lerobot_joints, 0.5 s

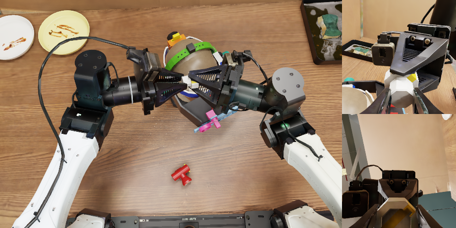R joints 17 74 45 30 -54 102, 308 -9 322, 32 95 2, -18 8 -98, 34. L joints -13 76 57 3 65 4, 303 22 327, 18 -98 -11, -97 -20 17, 21. Camera 36 34 888, 33 1 -94, -3 -100 -3
{"right_j1.pos": 17.4, "right_j2.pos": 73.9, "right_j3.pos": 44.6, "right_j4.pos": 29.8, "right_j5.pos": -53.9, "right_j6.pos": 102.3, "right_grip.pos": 36, "left_j1.pos": -12.6, "left_j2.pos": 75.8, "left_j3.pos": 57.0, "left_j4.pos": 3.0, "left_j5.pos": 65.1, "left_j6.pos": 4.4, "left_grip.pos": 23}

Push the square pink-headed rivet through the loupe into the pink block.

{"right_j1.pos": 16.4, "right_j2.pos": 73.0, "right_j3.pos": 43.9, "right_j4.pos": 29.6, "right_j5.pos": -55.0, "right_j6.pos": 102.3, "right_grip.pos": 51, "left_j1.pos": -12.6, "left_j2.pos": 75.8, "left_j3.pos": 57.0, "left_j4.pos": 3.0, "left_j5.pos": 64.4, "left_j6.pos": 4.4, "left_grip.pos": 0}
